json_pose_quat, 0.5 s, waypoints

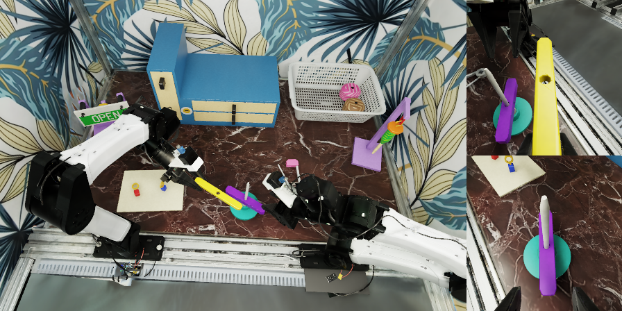R 111 -99 149, 38 67 -64, 87 -50 -1, 41. L 127 91 201, -44 -77 -46, -87 50 0, 18. Camera -173 6 848, 52 0 -86, 4 -100 2
{"right": {"position": [0.111, -0.099, 0.149], "rotation": [0.214, -0.786, -0.453, -0.363], "gripper": 0.041}, "left": {"position": [0.127, 0.091, 0.201], "rotation": [0.451, 0.429, -0.738, 0.260], "gripper": 0.018}}

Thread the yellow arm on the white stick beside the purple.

{"right": {"position": [0.101, -0.110, 0.229], "rotation": [0.222, -0.782, -0.447, -0.374], "gripper": 0.042}, "left": {"position": [0.148, 0.067, 0.201], "rotation": [0.449, 0.429, -0.740, 0.257], "gripper": 0.000}}
